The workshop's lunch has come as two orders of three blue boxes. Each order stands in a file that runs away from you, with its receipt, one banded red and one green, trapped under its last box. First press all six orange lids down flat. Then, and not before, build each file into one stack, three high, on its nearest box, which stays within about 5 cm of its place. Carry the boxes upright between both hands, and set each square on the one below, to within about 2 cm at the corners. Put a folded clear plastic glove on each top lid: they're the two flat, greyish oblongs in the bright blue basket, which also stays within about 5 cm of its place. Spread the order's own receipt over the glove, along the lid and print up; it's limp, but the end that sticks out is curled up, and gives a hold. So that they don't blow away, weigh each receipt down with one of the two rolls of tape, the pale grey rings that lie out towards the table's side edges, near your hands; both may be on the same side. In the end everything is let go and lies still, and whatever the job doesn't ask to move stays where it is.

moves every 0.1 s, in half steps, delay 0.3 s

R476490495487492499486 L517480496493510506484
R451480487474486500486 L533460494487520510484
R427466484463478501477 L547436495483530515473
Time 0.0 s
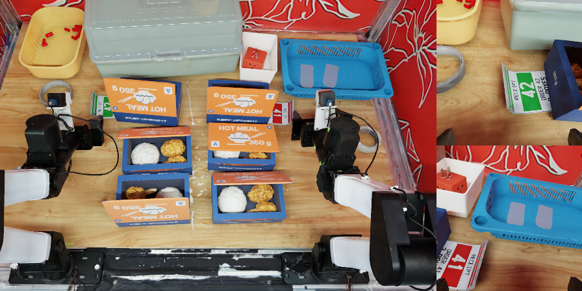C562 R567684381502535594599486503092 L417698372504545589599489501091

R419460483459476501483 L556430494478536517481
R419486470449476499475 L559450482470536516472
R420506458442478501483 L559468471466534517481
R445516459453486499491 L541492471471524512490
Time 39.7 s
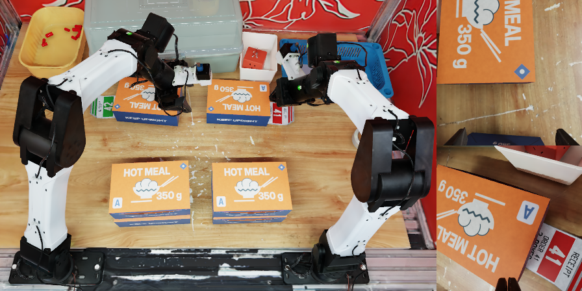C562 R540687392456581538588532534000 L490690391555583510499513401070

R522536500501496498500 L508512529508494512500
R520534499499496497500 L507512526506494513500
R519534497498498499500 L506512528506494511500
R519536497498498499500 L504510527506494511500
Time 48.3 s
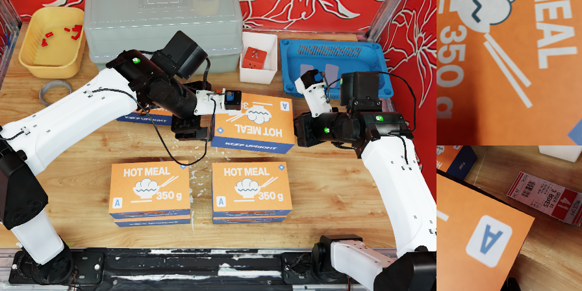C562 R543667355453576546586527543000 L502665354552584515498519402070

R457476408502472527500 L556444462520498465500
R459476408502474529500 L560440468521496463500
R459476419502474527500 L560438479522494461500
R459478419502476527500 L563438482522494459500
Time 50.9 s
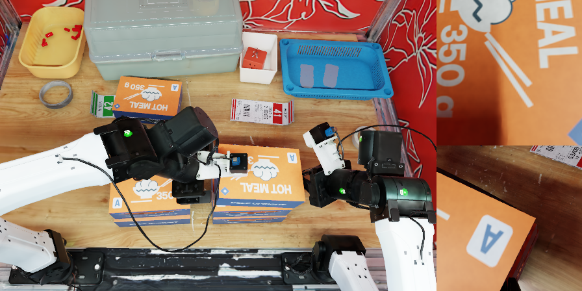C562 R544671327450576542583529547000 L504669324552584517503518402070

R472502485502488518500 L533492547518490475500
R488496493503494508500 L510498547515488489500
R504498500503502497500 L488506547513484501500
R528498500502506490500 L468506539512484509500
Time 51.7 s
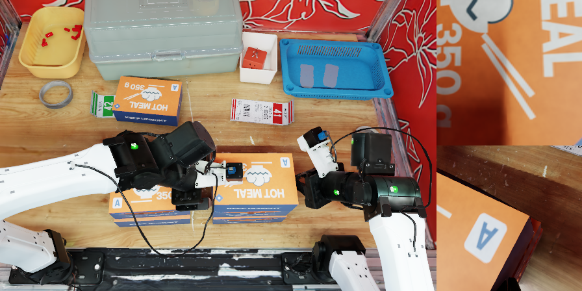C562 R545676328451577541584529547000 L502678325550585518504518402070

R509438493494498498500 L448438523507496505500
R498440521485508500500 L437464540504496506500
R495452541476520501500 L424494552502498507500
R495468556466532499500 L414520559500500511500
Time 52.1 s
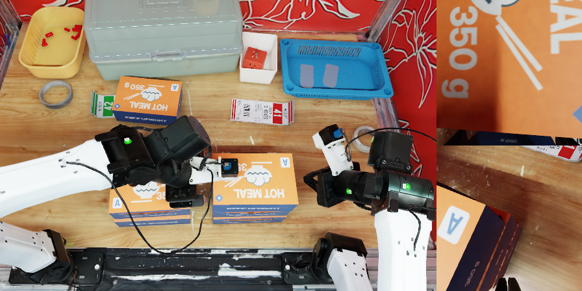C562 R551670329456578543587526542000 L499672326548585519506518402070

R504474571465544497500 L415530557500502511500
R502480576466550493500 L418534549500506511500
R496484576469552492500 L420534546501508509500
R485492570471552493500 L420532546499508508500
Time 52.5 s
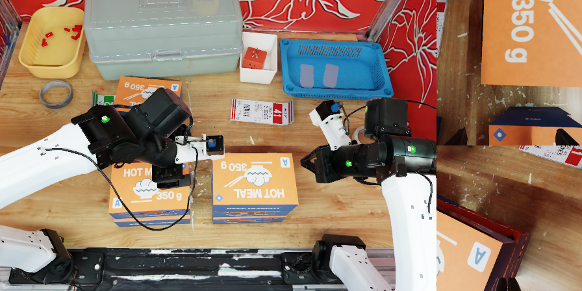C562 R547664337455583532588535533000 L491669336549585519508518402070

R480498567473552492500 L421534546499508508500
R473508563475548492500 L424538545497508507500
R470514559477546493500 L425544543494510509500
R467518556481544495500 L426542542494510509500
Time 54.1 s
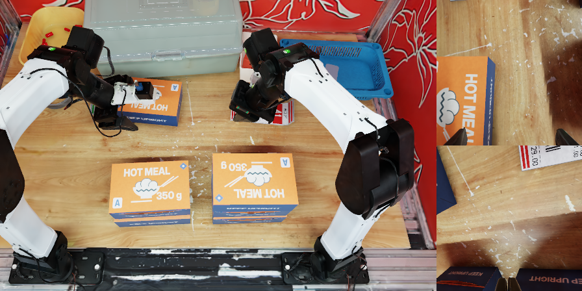C562 R514683372466594509590535473000 L456681373555582513498517402070

R448514572524492494500 L438526531493510497500
R470504555522494494500 L453520511492508499500
R468502554524492494500 L454522512492508499500
R462502558526490495500 L453522516490506498500
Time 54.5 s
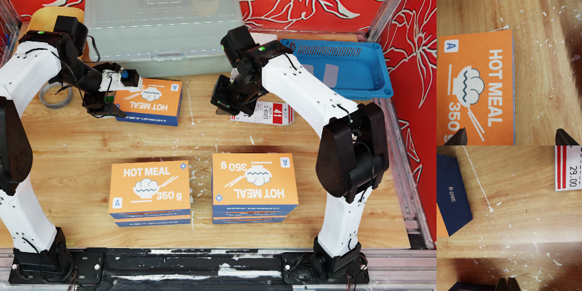C562 R503687379465593512591536478000 L448684384558581512494519402070

R471500553524492494500 L457522511490504498500
R469506552522490494500 L453528510489502500500
R475504548520490493500 L456526502487500499500
R471500553522490494500 L458524509489500500500
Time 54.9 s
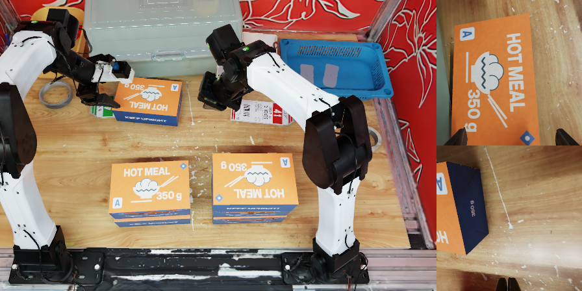C562 R495689385463591517591539486000 L444685392560579513491522403070

R481498542520494493500 L461524500487498501500
R488498536518496492500 L464526492487496501500
R491496535517496494500 L468524489486496503500
R492496538517496494500 L469524490486494503500
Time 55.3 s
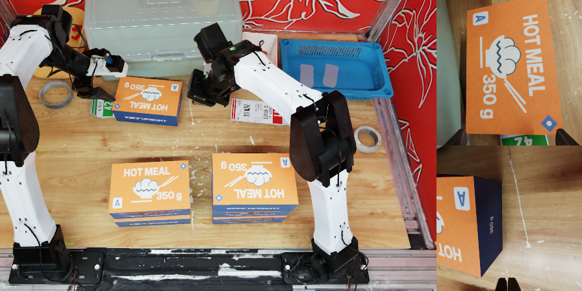C562 R488692389461590519591540494000 L440686397560579513490524403070

R492496536516498493500 L469524492488494504500
R494496532516498493500 L468524489486494503500
R495496530516498493500 L467524491488492504500
R497496529514498493500 L464524492488492504500
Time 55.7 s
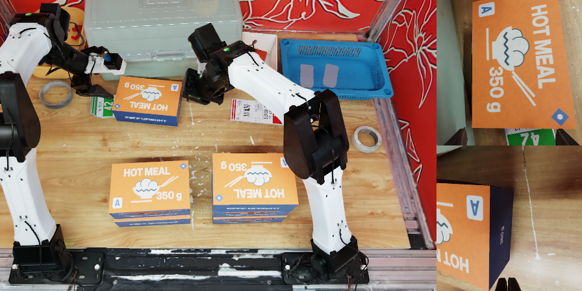C562 R485693391460589520591541498000 L439688398560579514491524403070

R496496531514500493500 L465526491488492504500
R502494529514500493500 L468524489488492504500
R508494523512502492500 L471524486488494504500
R511492521512502492500 L474520485488494504500
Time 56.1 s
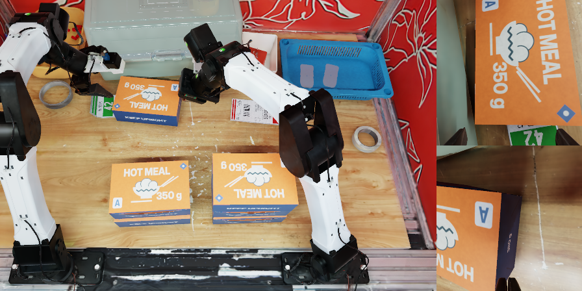C562 R482693393459589522591542501000 L438688400560578515492524403070

R511492521509504493500 L474520483488494504500
R512492520509504493500 L472520483488494504500
R512492520509504493500 L472520483486494503500
R510494517509502493500 L477520482486494503500
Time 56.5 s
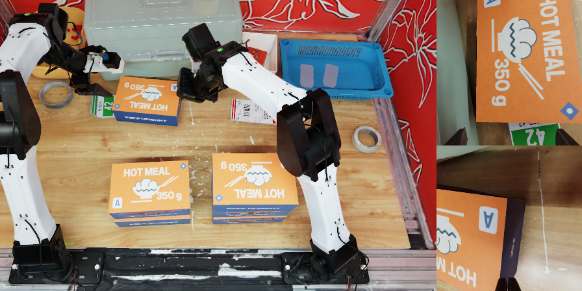C562 R482693393459589522591541502000 L438689400560578515492525403070

R508496512507502494500 L485518483488496504500
R506498507 L494510487492498503500
R504500501 L497504490
R502502501 L498502493
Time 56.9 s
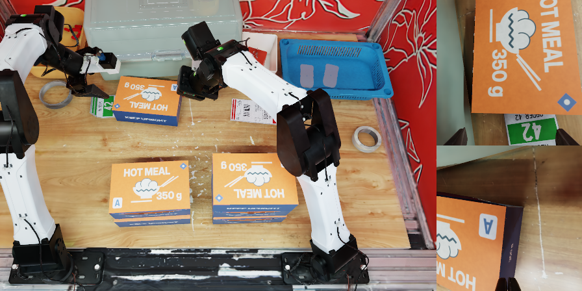C562 R483692396462589526592539503000 L435691400560579514494521402070

L500502494
hold
hold
hold
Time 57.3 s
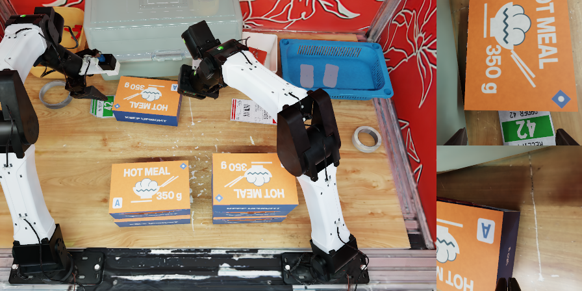C562 R483692396463589527593538503000 L434691399559580512494519402070

L501496503
L501496503
L501496503
L501496503
L501496503
L501496503
L501496503
L501496503
L501496503
L501496503
R499530497497500501500 L501522503504502501500
R498560495 L502546505
R496568494 L502552505
R496584494 L501560509
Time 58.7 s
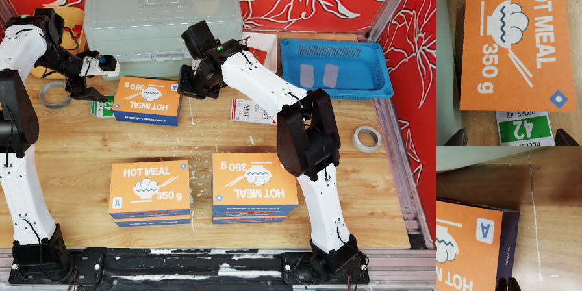C562 R483692396463589527593538503000 L434692398559580512495519402070

R488584502 L503572510
R486562503 L506568507
R481540503 L509554506
R478516502 L512534507
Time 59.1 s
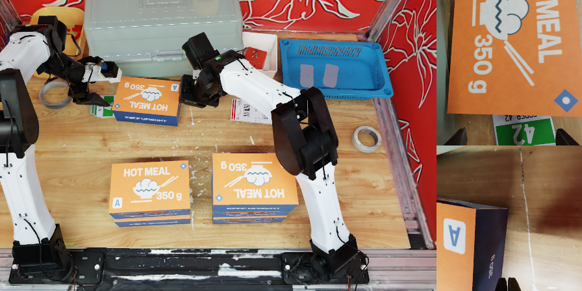C562 R484704395464590525593536502000 L434699398558580513495520402070

R472504500 L521524502
R470500499 L524520499
R470496501 L525518497
R467480502503498510500 L523512496497502497500
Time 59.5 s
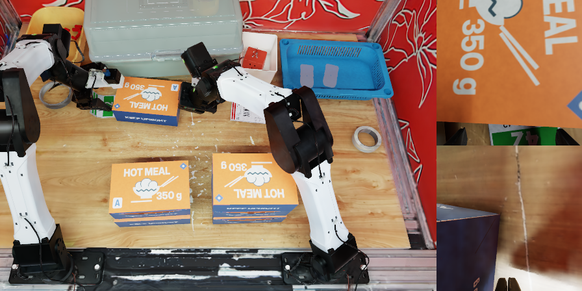C562 R482709395464590525593537503000 L435704399558580514495521402070

R468470500506494513500 L522508494496504494500
R472472500506496513500 L520506493497504492500
R474474500504496512500 L520506493496504494500
R474474500504496512500 L520506493496504494500
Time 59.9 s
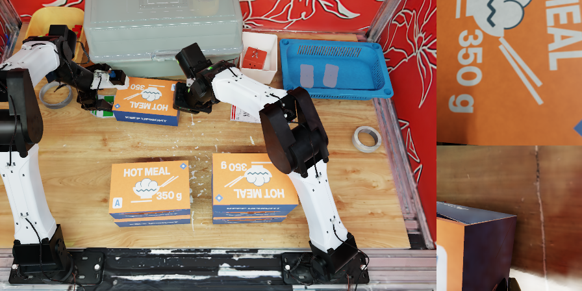C562 R479709396463589525593538503000 L437704399558580514495521402070

R474474500504496512500 L520506493496504494500
R475474499504496512500 L520506493496504494500
R474474500504496512500 L520506493496504494500
R476474501505496510500 L518506492496504494500
R478476502505496510500 L517506494496504494500
R478476502505496510500 L516506493496504494500
R480476503505498509500 L516506493498504495500
R480476503505498509500 L514504493498504495500
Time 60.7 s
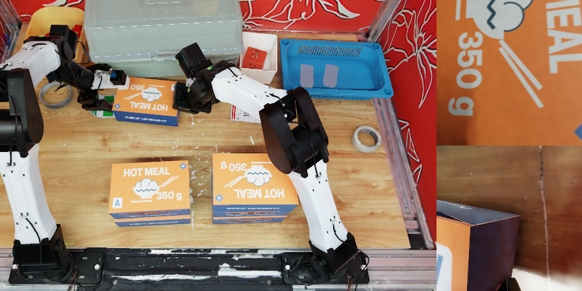C562 R479709395462589525592539503000 L438704399558580514494521402070

R481478503505496509500 L513504494498504495500
R460462499509492514500 L530498488497506490500
R443452497512488520500 L543494485494508487500
R431442494514486525500 L552490482496510483500
R433442495514486525500 L552490482496510483500
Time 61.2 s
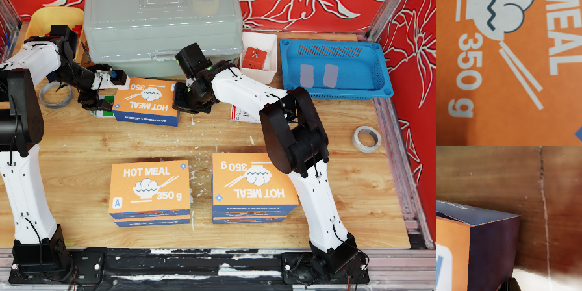C562 R479709395462589524592539502000 L438704399559580514494521402070

R430430498516486526500 L553482485497510481500
R426416503519486529500 L555472487499510480500
R428412502519486529500 L555468485499510480500
R429408500519486529500 L554462483499510480500
R429396494519486529500 L556450479498510482500
R431386490519486529500 L555438474499510480500
R430390492519484527500 L554440476499510480500
R431398496519484527500 L554440478501510481500
R429410500519486527500 L555440481503510482500
R428418502519486527500 L554440483503510482500
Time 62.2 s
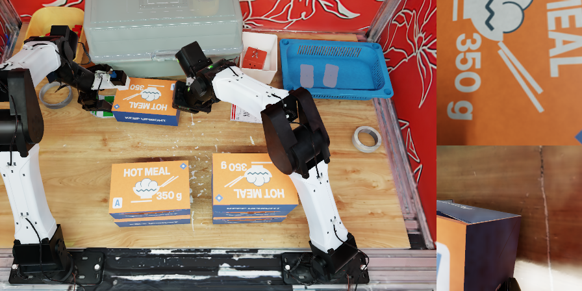C562 R479706394462589524592539502000 L438705398559580512494519402070

R428420502519486527500 L554440483503510482500
R428420502519486529500 L554440483503510482500
R428418502519486529500 L554440483503510482500
R428418502519486527500 L554440483503510482500
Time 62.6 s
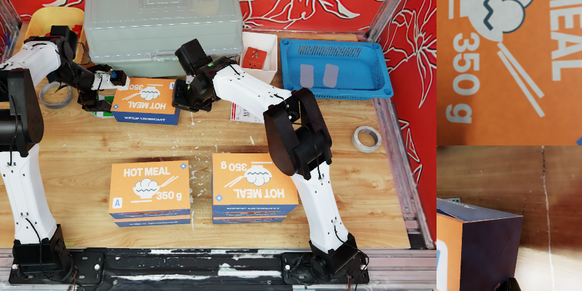C562 R479704394462589524592539502000 L438705398559580512494519402070

R437412497518486524500 L550424481505510483500
R446404494517488522500 L544408481507508483500
R454388475516488519500 L545386462508508486500
R460378460514488519500 L542368448510506485500
R469384443511488515500 L541368428510504485500
R479406427509490510500 L542382411506504485500
R479442434506490507500 L542412422501504486500
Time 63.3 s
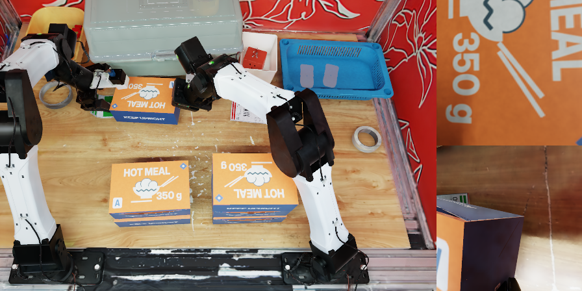C562 R479698392461589525592540503000 L438698396559580513494520402070

R483454435506492507500 L540422419500504485500
R484456438506492507500 L541422417500502485500
R489442431506494507500 L541406407501502486500
R491424430509494506500 L542388405506502485500
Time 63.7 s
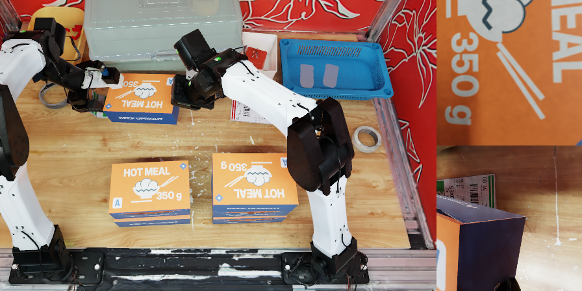C562 R480685382459588525591541506000 L439687386558580515496522403070

R495420431509494506500 L540382404506502485500
R496426429507494505500 L540388400504502484500
R496444428505494504500 L539406397501500486500
R496458428503494503500 L537422394501500486500
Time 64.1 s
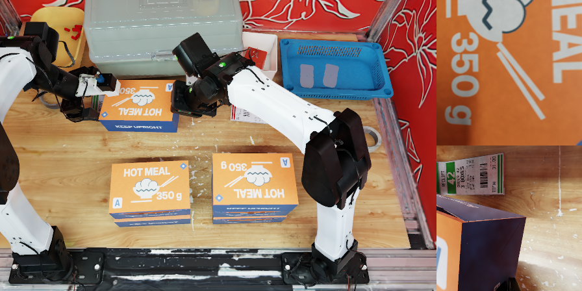C562 R481675371458587525591541509000 L440677374558580517498523403070

R493476446503496503500 L534438413500500485500
R493484448504494506500 L533448412501498486500
R493492446504494506500 L532456409503496486500
R490496453505494504500 L530460419505496487500
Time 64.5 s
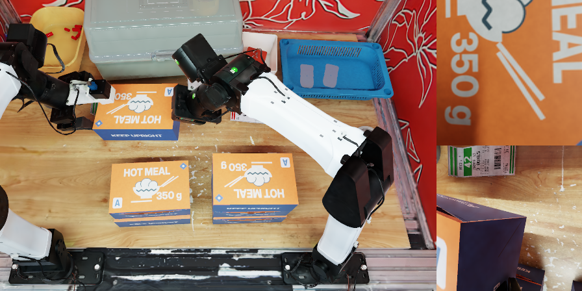C562 R482665358457587524590541511000 L441667361558579519500523403070

R489496451506494507500 L527462416507496488500
R489502451508494507500 L526470418510494487500
R488508461508494507500 L524478428508496486500
R483506467510496508500 L521478435511494487500
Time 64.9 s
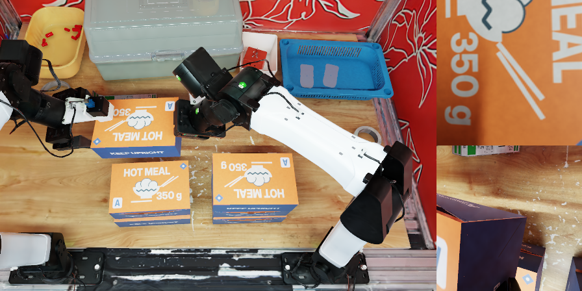C562 R483663348456587521590541515000 L443664349557579520504522403070

R480502479511500511500 L521478448511494487500
R482504480511500511500 L520484450511496487500
R479500487513502511500 L518480460513496488500
R476496506515504512500 L516478481513498488500
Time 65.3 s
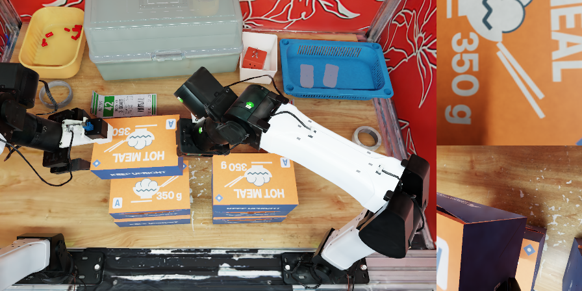C562 R485664337456588518589541518000 L444666336557579521507521402070

R476498512515506512500 L516478487513500488500
R473498513514506514500 L514480491513500488500
R474498511514506514500 L515482489513500488500
R472496511514506514500 L516480487513502488500
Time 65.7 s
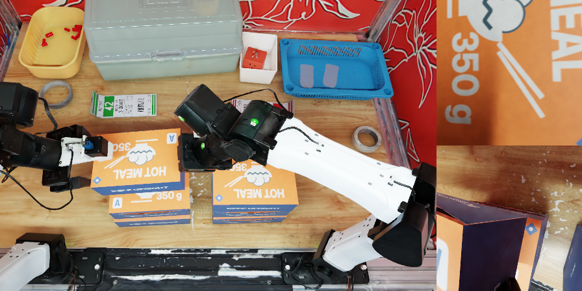C562 R486665331455588517589541519000 L445666330557579522509521403070

R473494513514506514500 L515480489513502488500
R471494514514506514500 L514480491515502489500
R471494514514506514500 L514480491515500489500
R470492521514506514500 L514478497515502489500
